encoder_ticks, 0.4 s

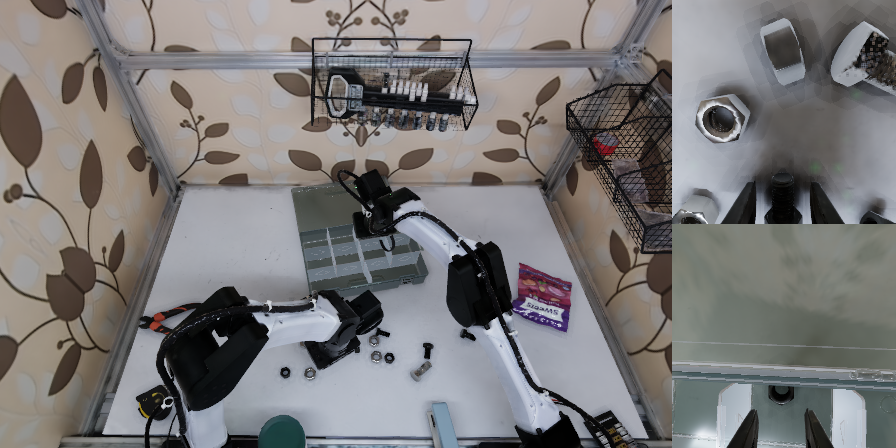R joints 30 150 136 -49 5 17, 536 -10 51, 45 16 -88, 23 -97 -7, 29. L joints -53 104 60 -46 -12 -85, 214 86 16, 16 12 -98, 54 -84 -2, 34. Camera -132 54 889, 63 2 -77, 1 -100 -1
2389,3749,3595,1494,2102,2239,29,1444,3236,2726,1526,1908,1082,34

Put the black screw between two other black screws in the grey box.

2369,3525,3423,1412,2057,2116,28,1442,3236,2726,1526,1908,1079,34
